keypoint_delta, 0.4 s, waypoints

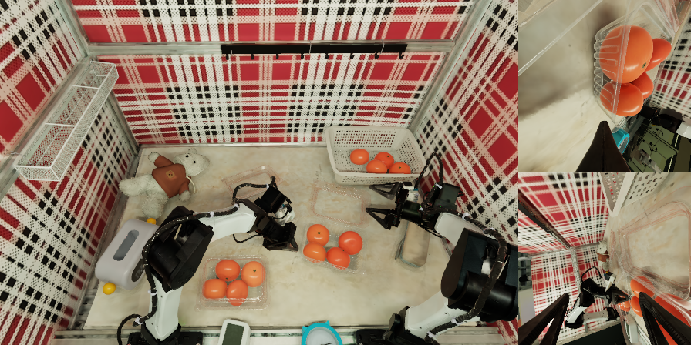R 345 717 483, -81 23 54, 13 97 -23, 93. L 109 827 376, 66 73 -17, 71 -68 -15, 0. Camera 890, 0 77 64, 100 0 0

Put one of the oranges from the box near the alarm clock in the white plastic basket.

R509511520500492499508503511 L499500501501500500501500499
